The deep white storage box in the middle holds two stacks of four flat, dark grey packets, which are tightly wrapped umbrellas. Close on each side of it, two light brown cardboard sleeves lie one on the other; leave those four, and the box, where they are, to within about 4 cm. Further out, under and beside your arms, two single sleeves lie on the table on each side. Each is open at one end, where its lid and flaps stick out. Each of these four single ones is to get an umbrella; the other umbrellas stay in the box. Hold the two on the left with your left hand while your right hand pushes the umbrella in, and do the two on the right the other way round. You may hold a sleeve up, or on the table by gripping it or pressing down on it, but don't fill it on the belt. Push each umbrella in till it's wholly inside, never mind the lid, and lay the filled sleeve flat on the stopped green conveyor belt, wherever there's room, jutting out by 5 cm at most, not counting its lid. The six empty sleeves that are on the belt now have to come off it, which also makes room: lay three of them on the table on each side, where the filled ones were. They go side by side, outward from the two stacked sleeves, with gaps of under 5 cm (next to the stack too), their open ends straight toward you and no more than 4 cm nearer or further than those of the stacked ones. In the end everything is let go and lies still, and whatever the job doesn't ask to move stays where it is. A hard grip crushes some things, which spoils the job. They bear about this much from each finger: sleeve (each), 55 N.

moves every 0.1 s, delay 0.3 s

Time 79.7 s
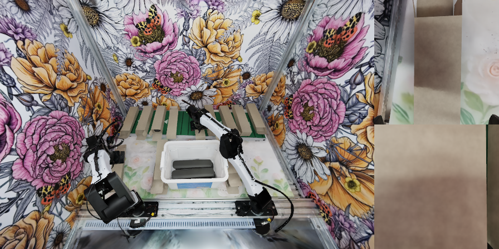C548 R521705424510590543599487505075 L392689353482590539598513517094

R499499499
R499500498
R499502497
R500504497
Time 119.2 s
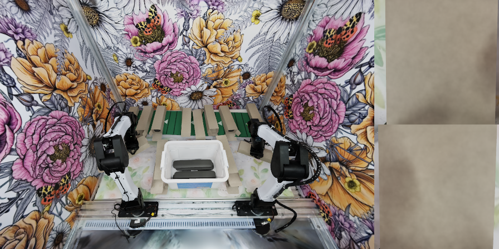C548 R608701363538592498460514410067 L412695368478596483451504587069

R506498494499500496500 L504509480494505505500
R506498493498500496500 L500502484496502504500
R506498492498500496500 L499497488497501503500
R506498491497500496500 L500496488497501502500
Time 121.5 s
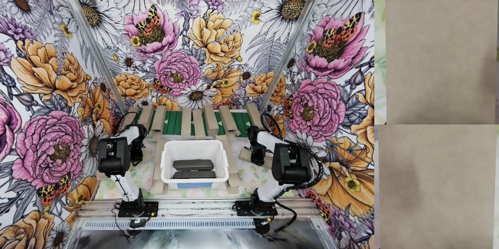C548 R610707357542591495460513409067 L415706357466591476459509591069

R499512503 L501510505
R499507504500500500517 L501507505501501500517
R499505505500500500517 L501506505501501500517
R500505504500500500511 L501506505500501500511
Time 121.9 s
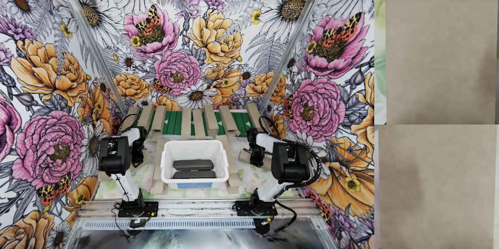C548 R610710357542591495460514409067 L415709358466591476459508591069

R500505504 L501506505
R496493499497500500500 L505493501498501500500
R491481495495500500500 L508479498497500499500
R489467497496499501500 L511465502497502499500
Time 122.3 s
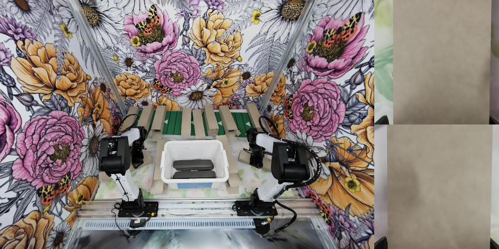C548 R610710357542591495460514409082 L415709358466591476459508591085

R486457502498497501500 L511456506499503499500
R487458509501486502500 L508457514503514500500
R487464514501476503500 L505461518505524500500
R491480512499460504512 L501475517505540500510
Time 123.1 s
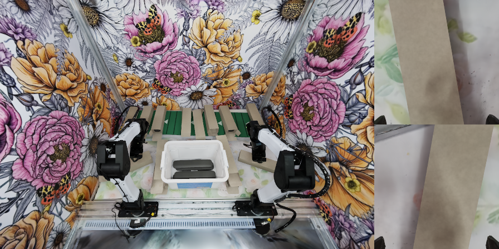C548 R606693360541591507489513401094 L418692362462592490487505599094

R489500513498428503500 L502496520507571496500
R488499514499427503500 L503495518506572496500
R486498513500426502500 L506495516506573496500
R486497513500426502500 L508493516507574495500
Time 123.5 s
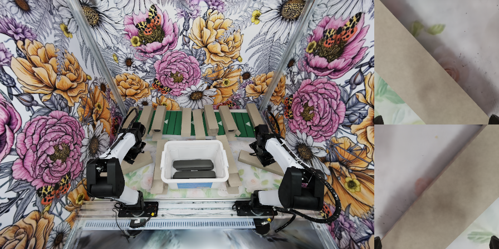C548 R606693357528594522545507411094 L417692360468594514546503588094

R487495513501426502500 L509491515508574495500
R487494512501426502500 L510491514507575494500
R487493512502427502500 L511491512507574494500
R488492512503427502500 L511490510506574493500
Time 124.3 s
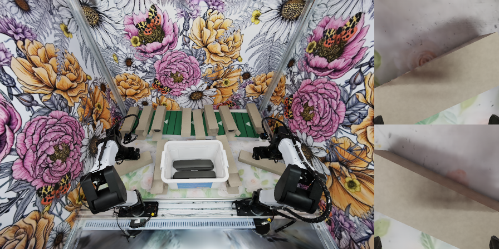C548 R606693356492597522598504518094 L416692357514596523598490483094

R493495508504435501500 L501491504503566495500
R494496510505449502500 L500493509505552496500
R495497511505461502500 L498496514506539497500
R495498509504476503500 L500497512506524497500
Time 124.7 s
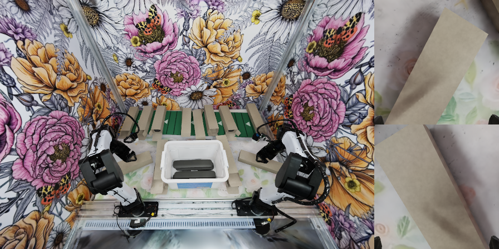C548 R607692357482598513568503573094 L415690359529595507568484429094

R495498509504486504500 L501498510505514497500
R495499508503492504500 L503498508504509497500
R495499508502495504500 L503498508504506498500
R494499508502496504500 L502498509504504498500
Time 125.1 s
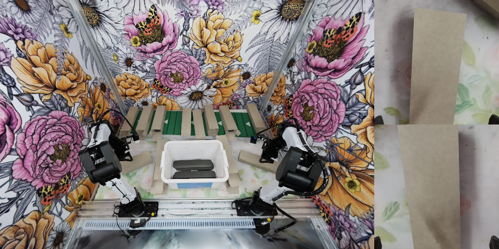C548 R607691358480598509545501590094 L413689360532595499545484412094

R495499508502498504500 L502499510504503498500
R495499507502499504500 L502499509504502498500
R495499506502499504500 L503500507503501498500
R496499505502499503500 L503499506503501498500
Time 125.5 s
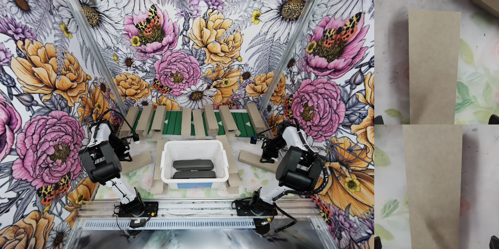C548 R607691358480598508542501591094 L413689360532595498542485411094

R498499503 L502499505503500498500
L500499504
L500500503
hold
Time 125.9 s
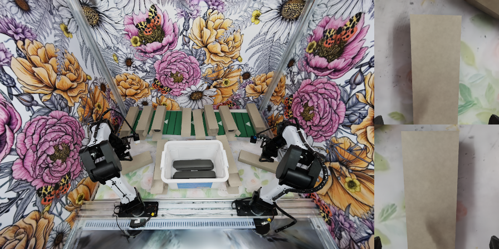C548 R606691360477597509541501591094 L414689361533594500540485410094

hold
hold
hold
hold
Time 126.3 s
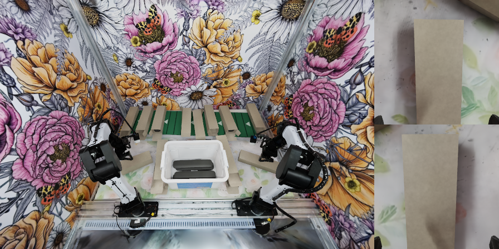C548 R606691360476597510540501591094 L414689362534594501540487409094

R508511500501500498500 L491508496500500502500
R515522500503499497500 L482517492502500503500
R516535498503499497500 L476527487501500503500
R514544495 L474534482
R505545498 L482535486500501503500
R498542502501499499500 L490537490500501502500
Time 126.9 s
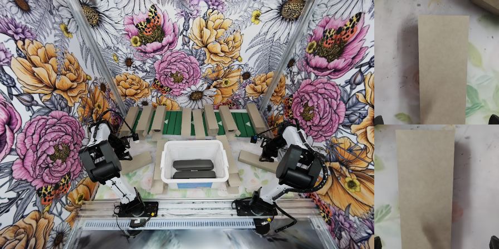C548 R609695360477597512540499591094 L411692361534594503541488410094

R494535501500500499500 L501536494
R493530500499501500500 L507534496499501501500
R493520498 L509528496
R495513497 L509524495498500500500
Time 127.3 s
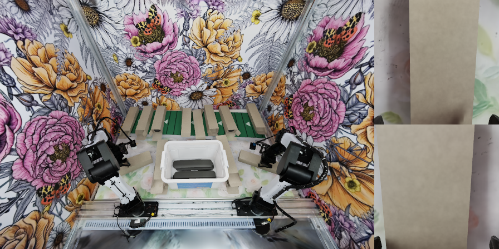C548 R609708358476597510540500592094 L408702358534594504542488410094

R498506497 L507516495
R498503498 L504510494497499500500
R498503497 L503505495
R498503497 L502503495
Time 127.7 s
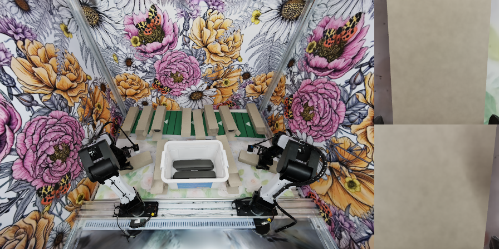C548 R608712358476597510539500592094 L410709357534594503541488409094

R498503497499501500495 L503503495497499500495
R498503497499501500495 L503503495497499500495
R498503497499501500490 L503503495497499500490
R498503497499501500492 L503503495497499500492
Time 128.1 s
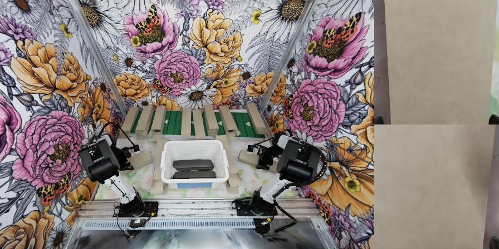C548 R608712358477597510539500592093 L410709357534594503541489409094

R498503497499501500495 L503503495497500500495
R498502497 L502503495
L502503495
L501503495
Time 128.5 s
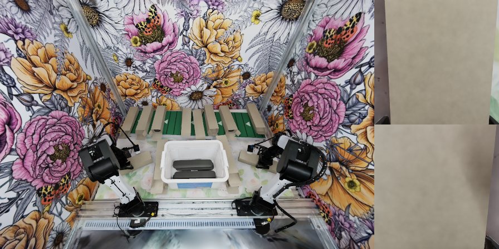C548 R608712358476597510540500592083 L410709357534594503541488410083

R501499500500500500495 L501502495498500500495
R501499500500500500495 L500501497499500500495
R501499500500499500490 L500500498500500500490
R501499500500500500490 L500499499500500500490
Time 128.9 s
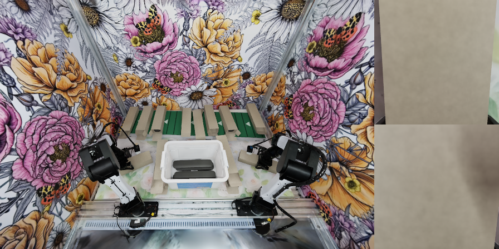C548 R607713358476597509541501591081 L411710357534594502541487410082

R501499500500500500490 L500499499500500500490
R501499500500500500490 L499499500500500500490
R500499500500500500495 L500499500500500500490
R500499500500500500495 L500499500500500500495
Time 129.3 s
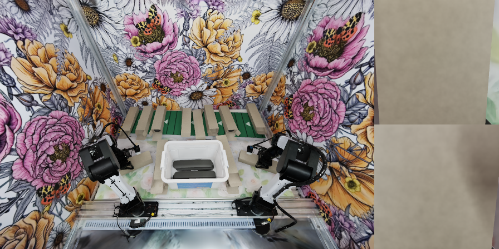C548 R608713358476597509541501591071 L411710356534594501541486410070

R500499500500500500495 L500499500500500500495
R499488499499502500505 L500487499500497499495
R497478499498504501500 L500476498499495498505
R494471505499513501500 L498467504501485497500
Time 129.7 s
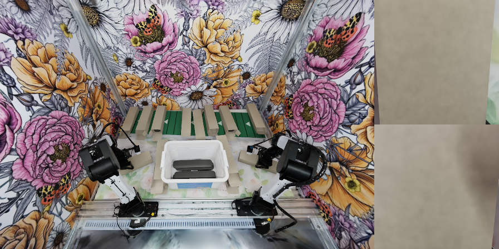C548 R608713358476597509541501591070 L411710356534594501541486410069

R491468511501520501500 L495461514504477497500
R484479512500532502500 L498468518506465495500
R480490511499540503500 L503476519507457493500
R478497513499547503500 L511480521508453491500
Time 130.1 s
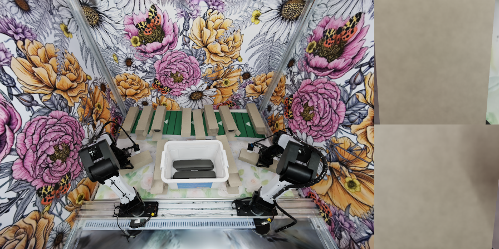C548 R607708358476597510546502589070 L411706355535594501546483413069

R478500514499550502500 L516480524510451491500
R479500517500552501500 L519479527511449492500
R479499519501553501500 L522479528512449493500
R478501515501552501500 L526485522509451496500
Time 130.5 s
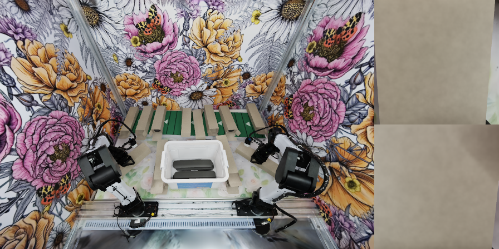C548 R598704361480597516576505565070 L413700357535592519579482441069

R478502512502550501500 L526490516506453497500
R482502508502540500500 L525503511500464500500
R486501506502530500500 L523513507494472501500
R495499508503520500500 L516514510494484500500
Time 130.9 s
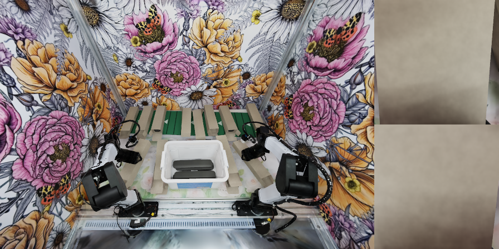C548 R588705362487597520596507526070 L425697359526590535596481479069

R500498509504513500500 L511510513496492500500
R503498509504508499500 L502503515500495500500
R503498508504504499500 L498497516504497501500
R503498508504502498500 L497492518507498502500
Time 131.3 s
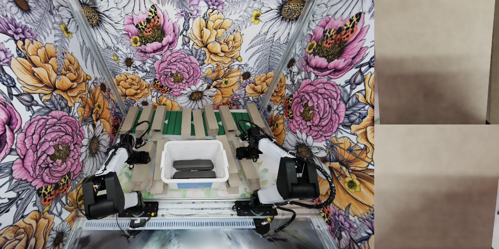C548 R584705362491597521600509504070 L434703357521594527598479497069

R503498508504502498500 L497490518508499502500
R503498508504501498500 L497490518508500502500
R502498507504501499500 L497490518508500502500
R501498505503500499500 L497491517507500502500
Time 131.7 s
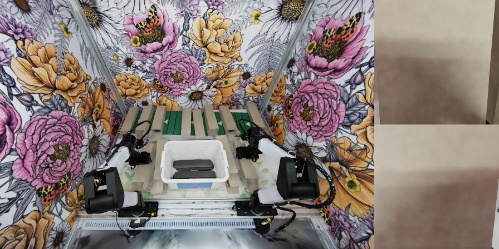C548 R584705362491597521600509502070 L434704356521595524598478500069

R500499503 L497492513506500501500
L498496508504500501500
L499499503
hold
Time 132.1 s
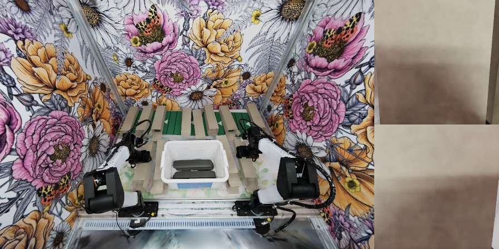C548 R584704364492597524600508501070 L433703360520594528598479499069

hold
hold
hold
hold
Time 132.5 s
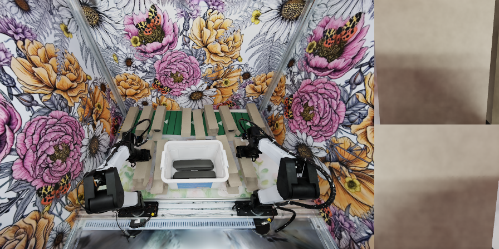C548 R584704365493597525600507501070 L433702361519593531598480499069

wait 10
R501506500 L500506499
R500512501 L500512501
R500516502 L500518501
R500517503 L500522501
R500517504 L500521500
R500515503 L500519500
R500511504 L500513500
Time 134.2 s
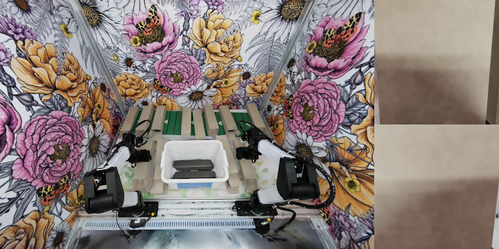C548 R584708363493597524600507501070 L433705361519593531598480499069

R500507504 L500510500499500500500
R500504505500500500515 L500506501499500500515
R500502505500500500515 L499504502499500500515
R500503504500500500510 L500503502500500500510
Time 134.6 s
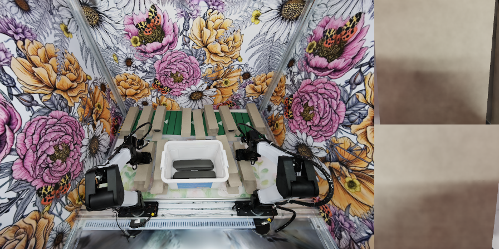C548 R584711363493597524600507501070 L433708360519593531598480499069

R501502504 L500503502
R501492497497500500500 L499493494497500499500
R501482490494500500500 L499484485494500498500
R501467488494501500500 L498468484495501498500
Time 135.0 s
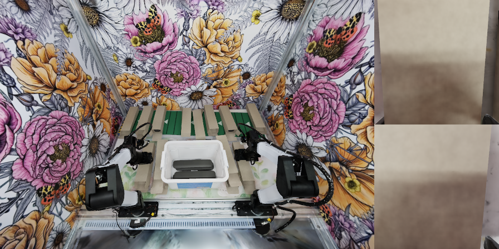C548 R584711363493597525600507501084 L433709361519593531598480499083

R502455490497501500500 L496456487497501498500
R500449496500501501500 L492457502500502499500
R498450499500501501500 L490463513500502500500
R491456517501501501500 L485473534501502501512
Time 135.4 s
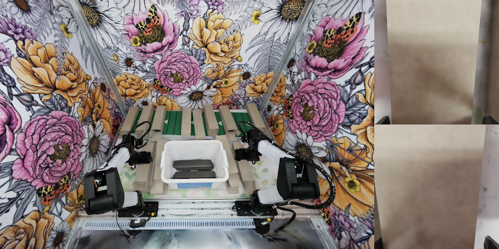C548 R584703361493597522600507501084 L432701359519593530598480500083

R485461532502501501500 L481480551502502502512
R474470551504501501500 L478486562502501502507
R468479563506502501500 L477488566502501503500
R462487567506503502500 L476488567502501503500
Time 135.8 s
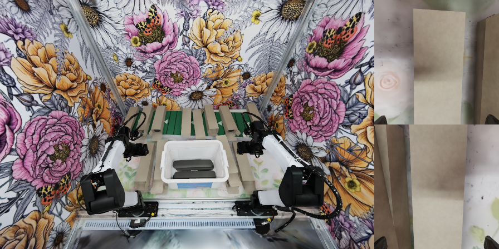C548 R582687366492596527600508502084 L427689368517593533598482499094

R459490568507503502500 L476488566501501503500
R458493568507503503500 L476490564501501503500
R457495567507503503500 L477492561
R459497565506503503500 L480494554501502502500
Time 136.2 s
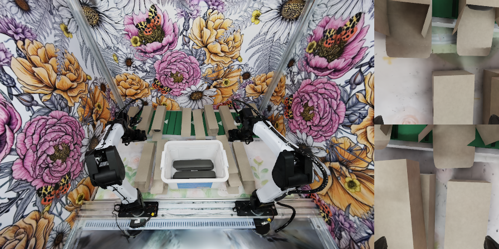C548 R569683384490595530599510504084 L420684392515592537599484498094

R460499562505503502500 L483495548502501501500
R467500554505502502500 L489500526
R474501545504501502500 L495504510
R487502527 L497508499
